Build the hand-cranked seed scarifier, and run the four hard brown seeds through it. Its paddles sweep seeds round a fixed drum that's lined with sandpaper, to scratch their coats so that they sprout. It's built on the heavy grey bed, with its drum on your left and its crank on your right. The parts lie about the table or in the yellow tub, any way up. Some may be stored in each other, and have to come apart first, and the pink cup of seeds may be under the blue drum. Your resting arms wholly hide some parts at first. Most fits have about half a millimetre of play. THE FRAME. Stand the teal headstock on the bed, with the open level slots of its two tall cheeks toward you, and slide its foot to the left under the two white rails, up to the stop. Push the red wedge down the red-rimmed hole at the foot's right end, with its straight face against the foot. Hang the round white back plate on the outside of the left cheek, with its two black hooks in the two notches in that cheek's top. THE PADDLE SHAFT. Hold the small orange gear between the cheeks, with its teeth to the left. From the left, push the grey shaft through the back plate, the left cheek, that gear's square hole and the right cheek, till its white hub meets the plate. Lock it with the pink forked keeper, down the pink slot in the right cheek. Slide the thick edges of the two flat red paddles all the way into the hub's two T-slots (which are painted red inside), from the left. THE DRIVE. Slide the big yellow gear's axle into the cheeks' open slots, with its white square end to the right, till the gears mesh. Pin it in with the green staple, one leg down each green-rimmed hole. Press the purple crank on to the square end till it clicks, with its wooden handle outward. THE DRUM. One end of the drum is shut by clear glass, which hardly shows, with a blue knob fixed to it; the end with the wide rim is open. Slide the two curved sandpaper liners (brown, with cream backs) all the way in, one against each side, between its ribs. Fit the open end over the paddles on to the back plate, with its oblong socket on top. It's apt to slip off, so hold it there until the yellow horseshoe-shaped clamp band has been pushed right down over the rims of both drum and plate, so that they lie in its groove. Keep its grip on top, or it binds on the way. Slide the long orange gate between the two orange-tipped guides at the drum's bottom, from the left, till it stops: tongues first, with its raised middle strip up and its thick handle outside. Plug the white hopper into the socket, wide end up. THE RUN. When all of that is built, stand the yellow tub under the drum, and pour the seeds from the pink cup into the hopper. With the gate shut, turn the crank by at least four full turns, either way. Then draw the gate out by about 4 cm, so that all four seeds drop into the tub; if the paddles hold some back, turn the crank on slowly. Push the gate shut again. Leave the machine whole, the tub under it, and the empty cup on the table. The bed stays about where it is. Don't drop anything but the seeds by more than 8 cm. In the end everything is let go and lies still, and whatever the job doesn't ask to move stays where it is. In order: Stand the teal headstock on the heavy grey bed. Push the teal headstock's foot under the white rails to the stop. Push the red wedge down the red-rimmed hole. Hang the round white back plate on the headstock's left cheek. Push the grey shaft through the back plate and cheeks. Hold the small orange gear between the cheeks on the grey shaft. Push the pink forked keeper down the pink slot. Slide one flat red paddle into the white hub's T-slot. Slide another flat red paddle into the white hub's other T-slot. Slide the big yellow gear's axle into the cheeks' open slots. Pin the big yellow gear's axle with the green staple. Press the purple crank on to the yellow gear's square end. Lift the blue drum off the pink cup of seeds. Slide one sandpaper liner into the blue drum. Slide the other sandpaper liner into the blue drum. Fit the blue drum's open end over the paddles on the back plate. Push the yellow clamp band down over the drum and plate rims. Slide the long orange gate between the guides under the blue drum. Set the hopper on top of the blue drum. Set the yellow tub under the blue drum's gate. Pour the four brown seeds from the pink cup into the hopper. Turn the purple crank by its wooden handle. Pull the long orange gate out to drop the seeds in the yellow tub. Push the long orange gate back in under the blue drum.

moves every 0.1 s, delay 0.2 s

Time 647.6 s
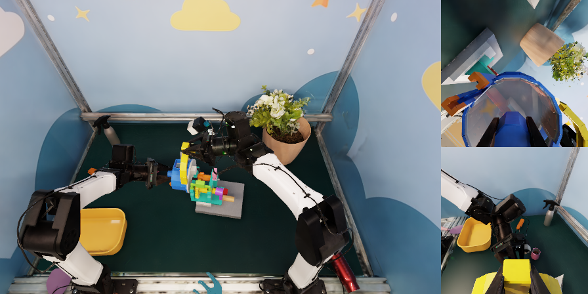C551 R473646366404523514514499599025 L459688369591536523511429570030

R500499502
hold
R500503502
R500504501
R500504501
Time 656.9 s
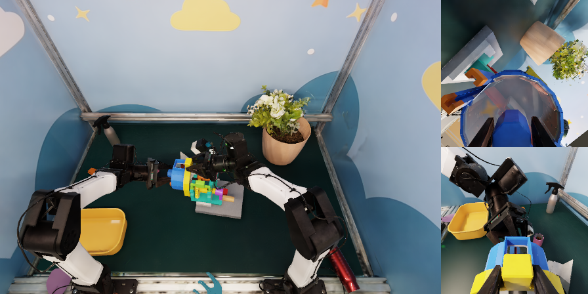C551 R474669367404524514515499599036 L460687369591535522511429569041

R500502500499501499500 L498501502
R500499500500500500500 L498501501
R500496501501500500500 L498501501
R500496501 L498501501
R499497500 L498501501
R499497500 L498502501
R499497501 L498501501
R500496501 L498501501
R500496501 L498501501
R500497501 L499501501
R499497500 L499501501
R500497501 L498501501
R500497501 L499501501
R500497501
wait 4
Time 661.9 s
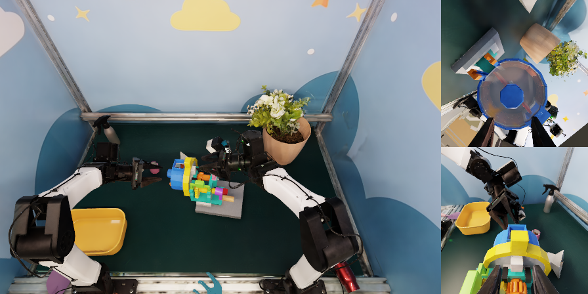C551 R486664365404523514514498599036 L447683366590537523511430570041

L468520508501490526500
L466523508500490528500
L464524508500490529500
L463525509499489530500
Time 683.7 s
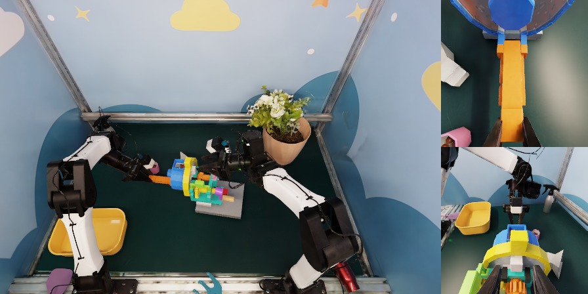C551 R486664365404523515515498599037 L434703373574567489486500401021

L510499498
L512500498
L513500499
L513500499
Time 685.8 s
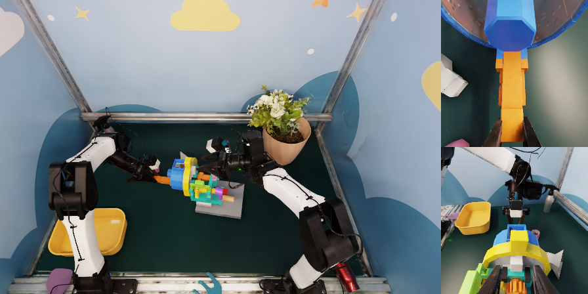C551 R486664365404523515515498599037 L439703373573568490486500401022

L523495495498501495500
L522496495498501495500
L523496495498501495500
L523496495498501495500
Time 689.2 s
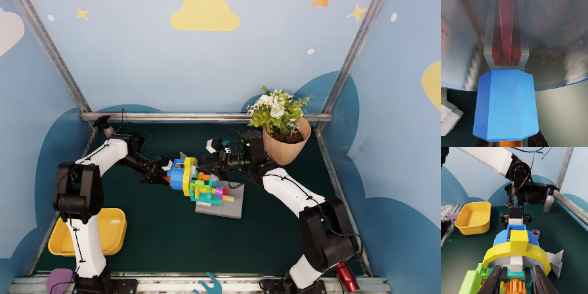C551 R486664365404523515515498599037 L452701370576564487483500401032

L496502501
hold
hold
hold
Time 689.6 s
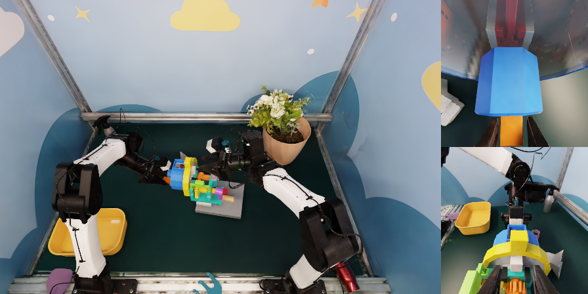C551 R486664365404523515515498599037 L449702371573567488485500401032

hold
R510497498 L490492502
R520495497 L480483504500499500500
R528492495 L471474509501497501500
R531489491 L467471511500495502500
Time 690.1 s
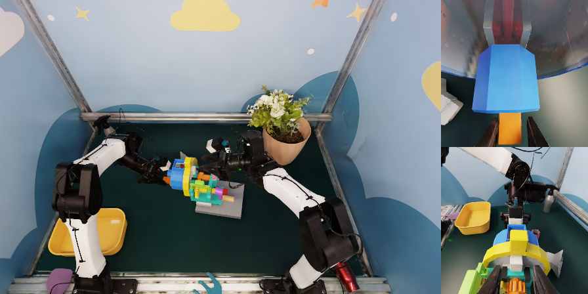C551 R487665365404524515515498599037 L448701371573567488485499401032

R520489487 L479480514498491503517
R510492487501497501500 L492489516496487505517
R503497488500497501500 L501499520494482506522
R502499490 L502499527495478506513
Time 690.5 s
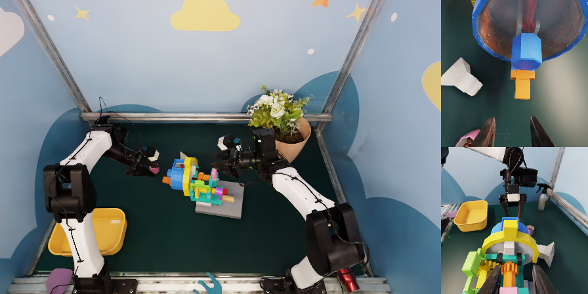C551 R495662366404523518517497598037 L439693376573569496492502400044

R501497491 L504497532498476507518
R501495492 L505494534500476507512
R501494494 L505494535500475507519
R501496496 L504495536500475506513
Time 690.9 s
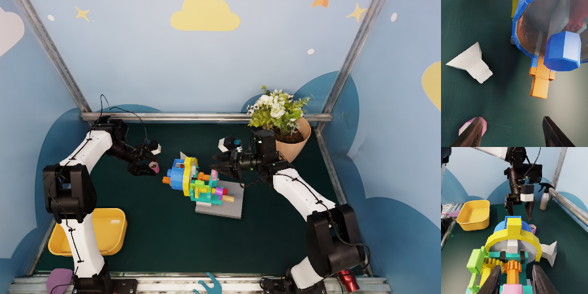C551 R495663365404524516516498599037 L438694381569573503509495401066

R501499498 L503495537500474506518
L502494538501474507512
L502491540502474507506
L503489542503474507500
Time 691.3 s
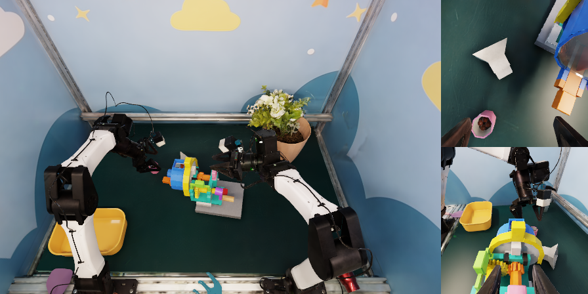C551 R495662363404522515515498599037 L438694389560579516535492407093

L502490543503473507500
L502495542502473507500
L503502541500473507500
L504508541499473507500
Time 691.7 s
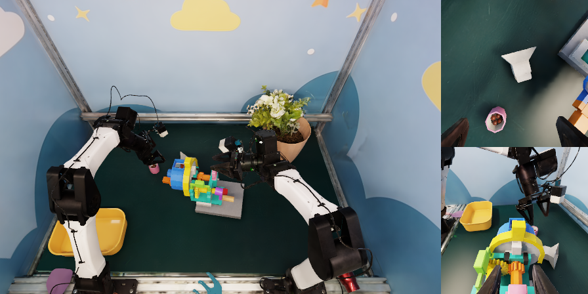C551 R495662363404523515515498599037 L439690397548583528556495418096

L515514537498475506500
L526518532498478506500
L535521524497482505500
L537522518497486504500
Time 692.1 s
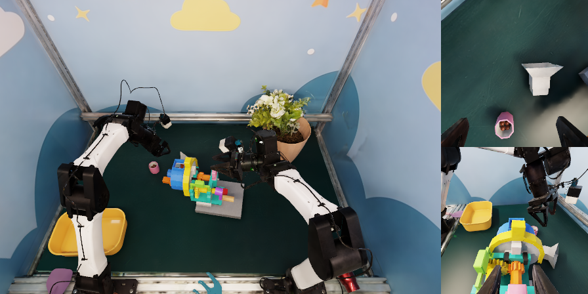C551 R495662363404523515515498599037 L442691406535587536574498432096

L524518513498490503500
L519517511499491503500
L518515511500493502500
L519514513501493502500
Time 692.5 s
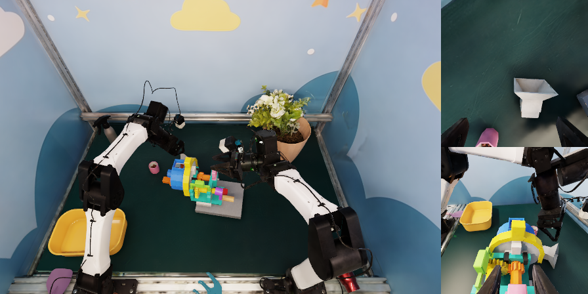C551 R495662363404523515515498599037 L453695408528589535579499439096

L518513512501495502500
L519513509501496501500
L516511509501497501500
L513511510501497501500
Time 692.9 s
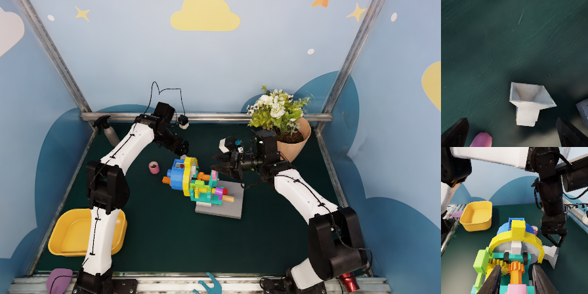C551 R495662363404523515515498599037 L456698409524590535583500444096

L513511511501497501500
L513512509501497501500
L514512508
L513511508
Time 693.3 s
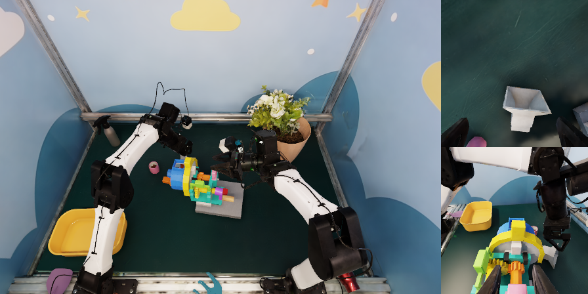C551 R495662363404523515515498599037 L460699410523591535584500445096

L510509509
L508508509
L506508509
L506508509
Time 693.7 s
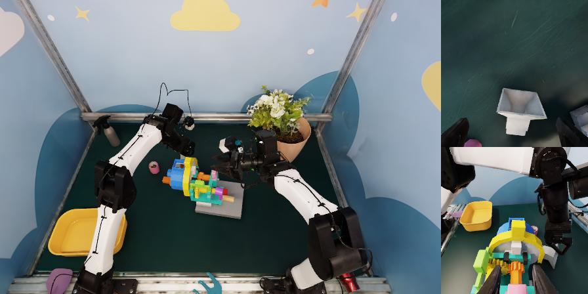C551 R495662363404523515515498599037 L462700409523591534584499446096

L507508509
L506508509
L506507508
L505503507
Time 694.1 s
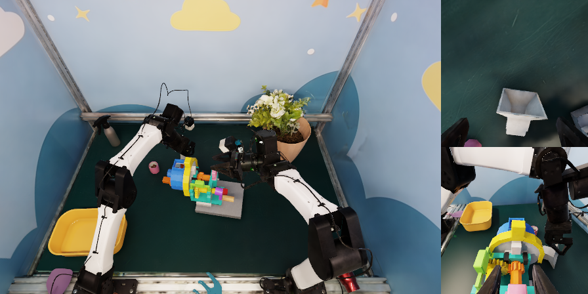C551 R495662363404523515515498599037 L462701410522591534584500446096

L503498506
L502497504
L500498502
hold
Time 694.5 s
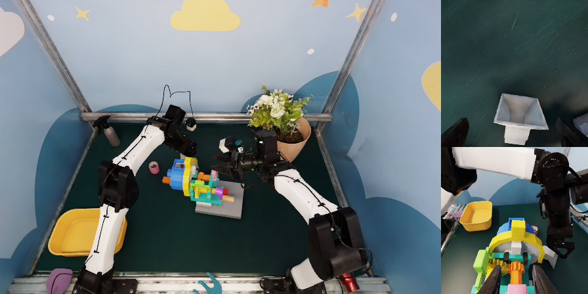C551 R495662363404523515515498599037 L464703411522591535585500447096

hold
hold
hold
hold
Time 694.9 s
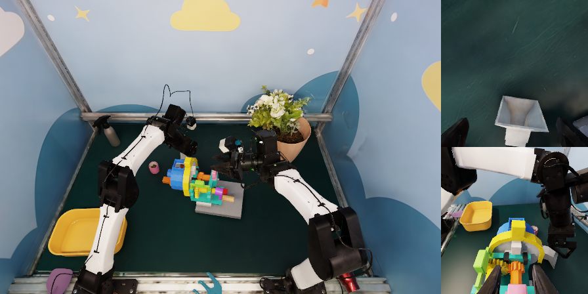C551 R495662363404523515515498599037 L464702412522590536585501447096

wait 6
L500498500
L500498500
L500498500
L501502498499502501500
L502507495498504501500
L502511493497506502500
L502516491497508503500
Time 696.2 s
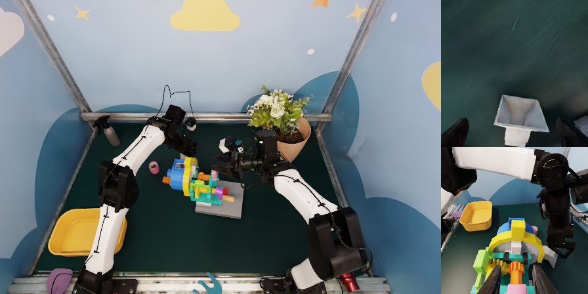C551 R495662363404523515515498599037 L464703412522591536585500447096

L503520490496509503500
L504523490496509502500
L506515494498507501500
L507515495498506500500
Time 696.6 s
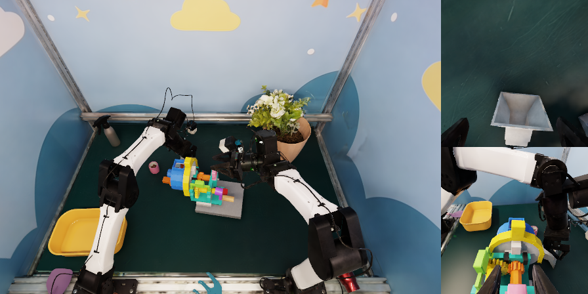C551 R495662363404523515515498599037 L463706410521592533582502443096

L508514497499506499500
L507515497499505499500
L507514497498505499500
L507512498499504499500
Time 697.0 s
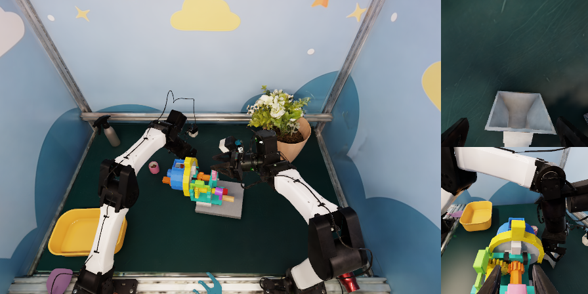C551 R495662363404523515515498599037 L463710408520593530579502439096

L508512499499504499500
L507515498499504499500
L507517497498504499500
L506516496498504499500
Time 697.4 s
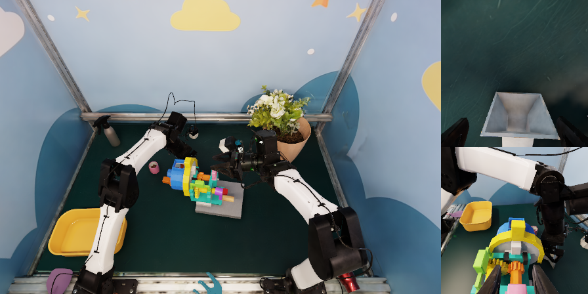C551 R495662363404523515515498599037 L463711408521593530578503438096

L507511498498503499500
L507510498498503499500
L507509498498503499500
L507508498498503499500
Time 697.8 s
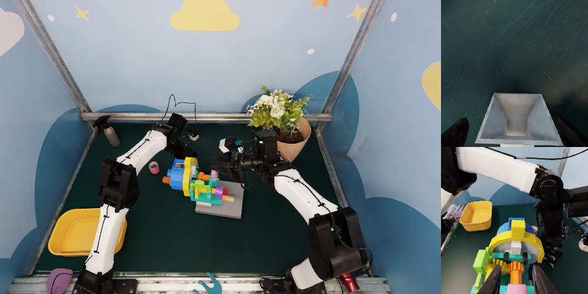C551 R495662363404523515515498599037 L463713408520594529577503437096

L507508499498502498500
L506506499
L504502500
L502497501
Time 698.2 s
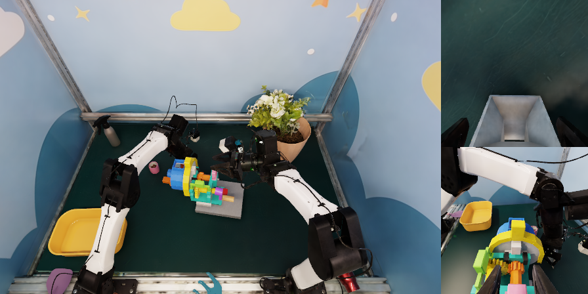C551 R495662363404523515515498599037 L464716407521594527576501436096

L501496502
L500498501
hold
hold
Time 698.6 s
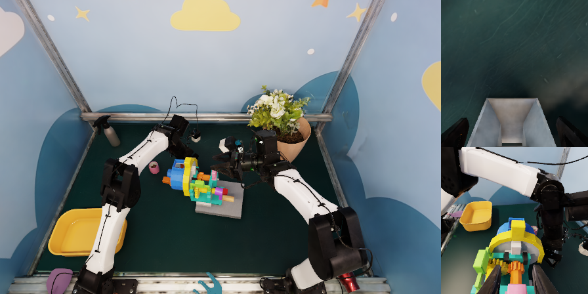C551 R495662363404523515515498599037 L465716407523594527576500435096

hold
L499500500500500501460
L499500500500500501460
L499500500500500501460
L499500500500500501460
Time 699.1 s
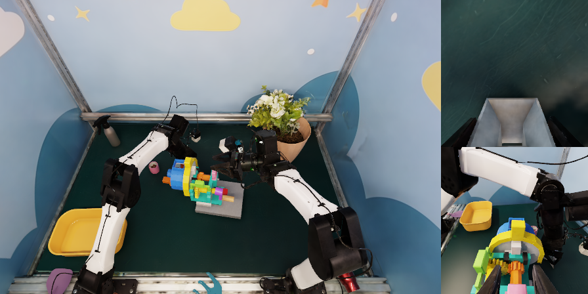C551 R495662363404523515515498599037 L465715407523594527576500435077

L499500500500500501460
L499500500500500501460
hold
hold
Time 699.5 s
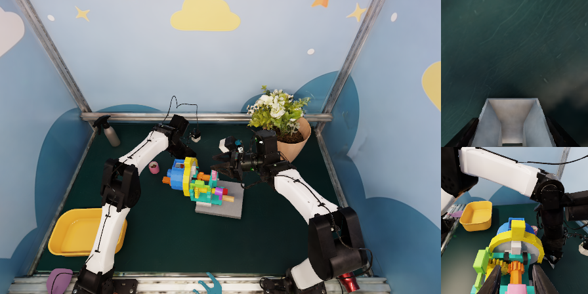C551 R495662363404523515515498599037 L465715407523594526576500435072

hold
hold
hold
hold
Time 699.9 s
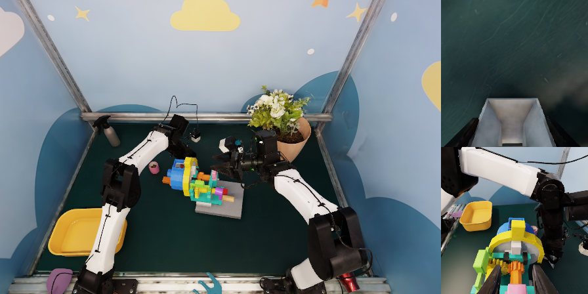C551 R495662363404523515515498599037 L465715407522594526576500435072

hold
L498492503501498499490
L496485507502496498490
L495478510503494497490
L495475510504493496490
L495476508503492496490
L493476508503492497490
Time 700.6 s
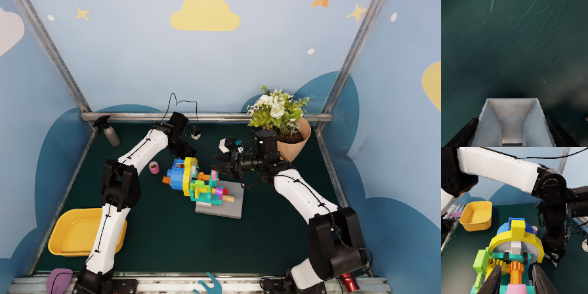C551 R495662363404523515515498599037 L465712409523593529577501436072

L493476508503493497490
L493481507503494497490
L493489503501495498490
L492492502500496499490
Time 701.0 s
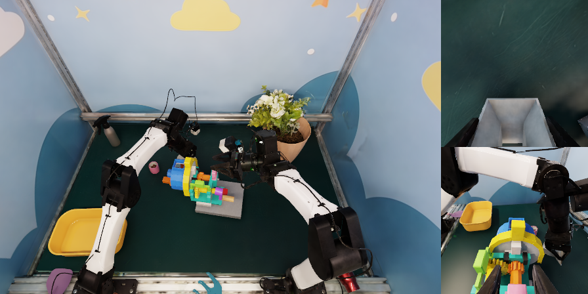C551 R495662363404523515515498599037 L466708410523592532579501439072

L492492502500496499490
L492491502501497499490
L493492503501497499490
L496492502
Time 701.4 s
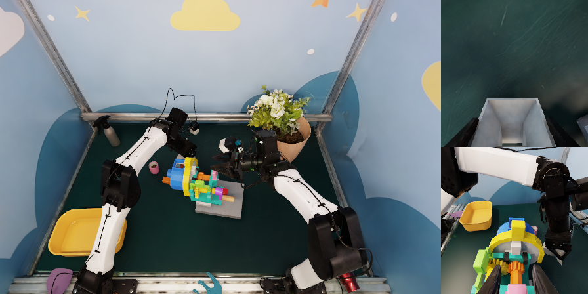C551 R495662363404523515515498599037 L465707410523592532580501440072

L499492501
L501492500
L502492500
L502493500
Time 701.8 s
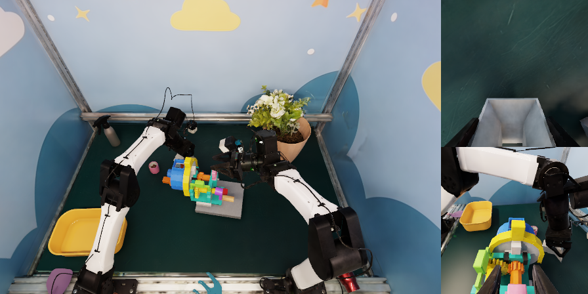C551 R495662363404523515515498599037 L463707411523592533582500442072

L502492500
L502493500
L502494500
L502496500
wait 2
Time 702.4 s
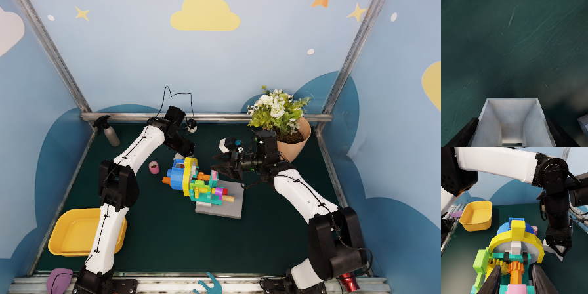C551 R495662363404523515515498599037 L463705411523591534582501442072

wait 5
L500502500
L500502500
L498489502504499498490
L496476503508497497490
L494460505514495495490
L494446509518493492490
L493440514521492491490
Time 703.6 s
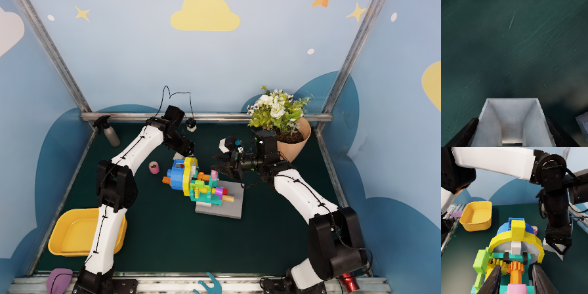C551 R495662363404523515515498599037 L463702411524590536582501443072

L492442517522491490490
L490447517521491490490
L488450517520490490490
L490450515521491490490
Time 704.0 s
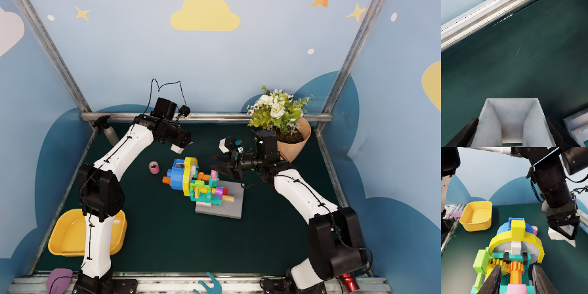C551 R495662363404523515515498599037 L462683412528579554586505448072

L492448512522491490490
L494448505522491490490
L496447500523491490490
L497449492523491490490
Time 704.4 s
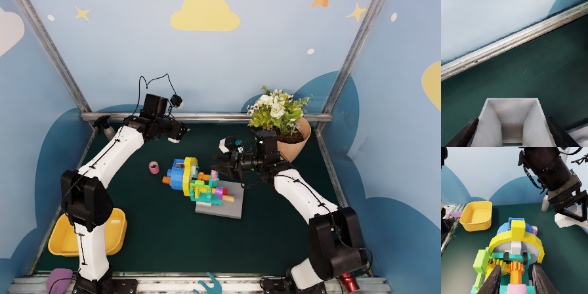C551 R495662363404523515515498599037 L460668413530565570590506456072

L498451487523491489490
L502453478523492489490
L504454473524492489490
L504455469524491488490
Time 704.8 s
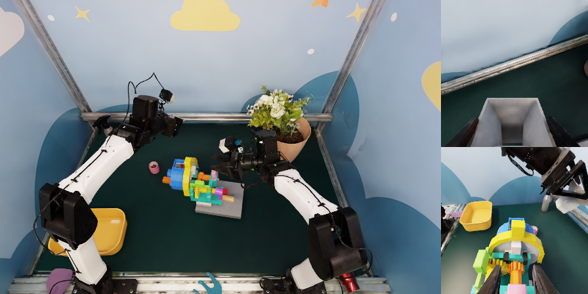C551 R495662363404523515515498599037 L457654408528549583594506465072

L503455467525490488490
L502462467523490488490
L501469466521490489490
L499478474517492491490
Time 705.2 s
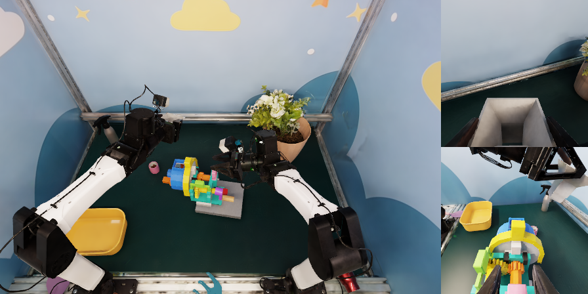C551 R495662363404523515515498599037 L459645397526531591596504471072

L500486473515492492490
L500491469514492492490
L502496472511493494490
L502496469511494493490
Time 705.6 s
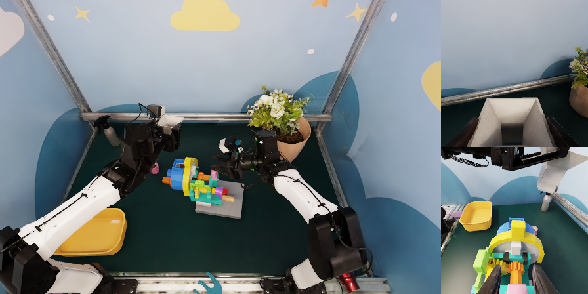C551 R495662363404523515515498599037 L461637384522513597597501477072

L500496471511493493490
L500500472510494494490
L500506480508495495490
L498511489507495496490
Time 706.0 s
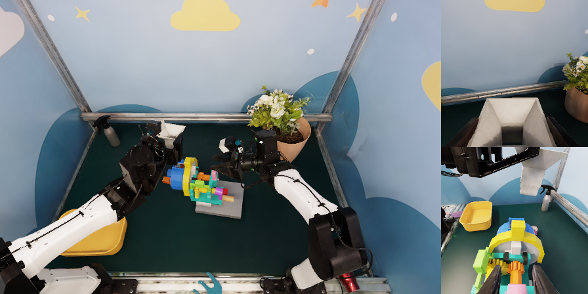C551 R495662363404523515515498599037 L463637373520504598598499480072

L498515493505495498490
L500513495504497499490
L501510497503498499490
L501510499503498499490
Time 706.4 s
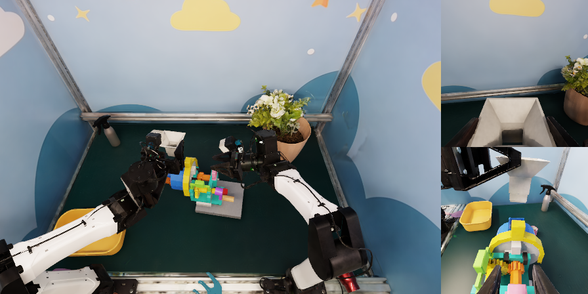C551 R495662363404523515515498599037 L464641368517499599599496483072

L502513499
L503516499
L504518500
L504519501
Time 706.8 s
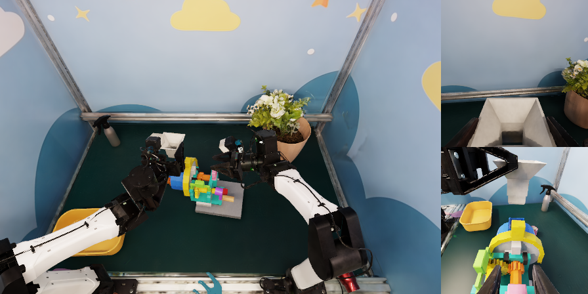C551 R495662363404523515515498599037 L463641367515496599599495485072

L504517501
L504515502
L504513502
L504513502
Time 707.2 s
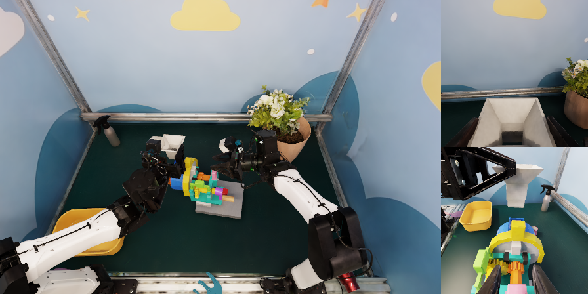C551 R495662363404523515515498599037 L463643367515495599599494485072

L504514502
L504514502
L504513502
L502507501
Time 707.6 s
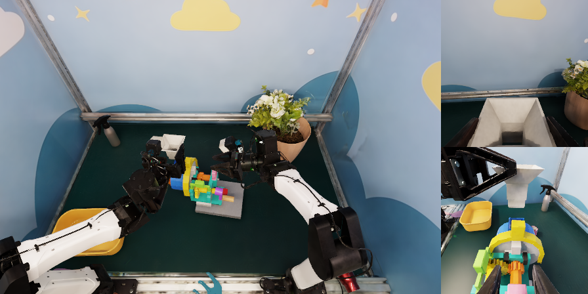C551 R495662363404523515515498599037 L463643367514495599599494485072

hold
hold
hold
hold
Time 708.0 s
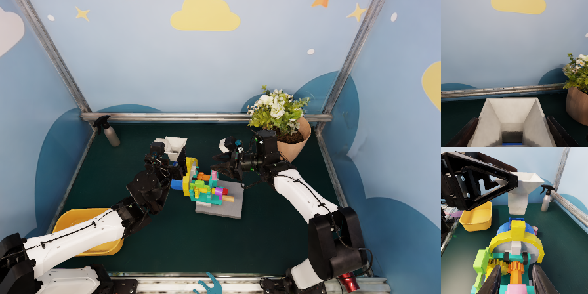C551 R495662363404523515515498599037 L464646367515496599599496485072

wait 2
L502507499
L503511498501501500490
L503512498
L503511499
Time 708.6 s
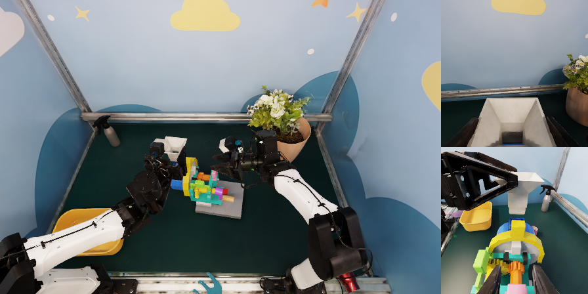C551 R496662363404523515515498599037 L464647367515495599599496485072

L502506500
L502505500
L501504501
L501505501
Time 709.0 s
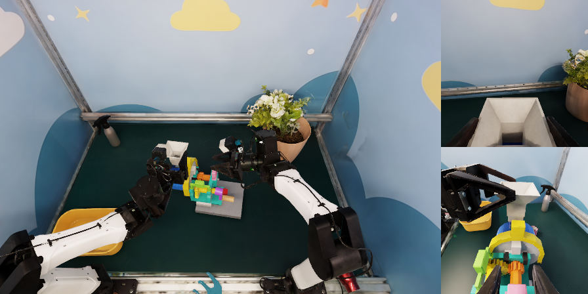C551 R496662363404523515515498599037 L465651366515496599599497484072

L501506501
L501506500
L501505500
hold
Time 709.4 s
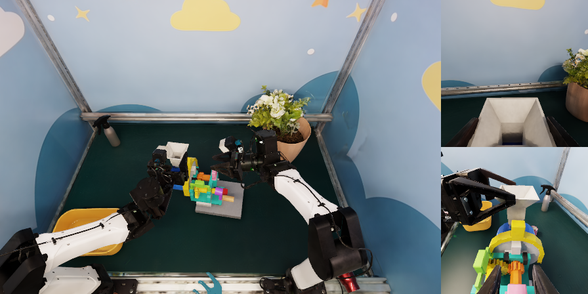C551 R496662363404523515515498599037 L465653367515495599599496484072

hold
hold
hold
hold
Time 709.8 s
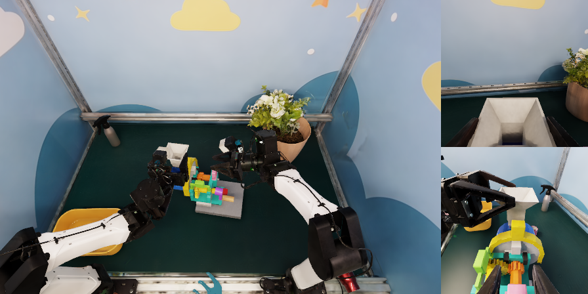C551 R496662363404523515515498599037 L465654366515494599599496484072

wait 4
L500500501
L500500502
L500501502
L500502502
L499502501
